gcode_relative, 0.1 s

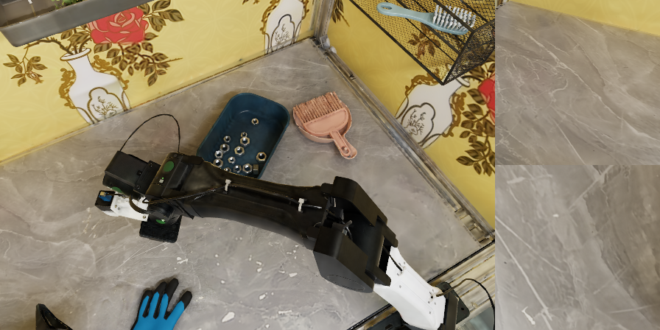R 394 56 85, 18 28 -94, 82 -57 -1, 13. L 319 331 118, 96 17 -20, 20 -97 14, 90. Camera 124 -14 744, 41 -20 -89, -47 -88 -2

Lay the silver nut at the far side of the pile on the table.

T1 G91 G1 X-2.3 Y8.9 Z-1.7 A0.2 B-0.2 C0.7 S8.6
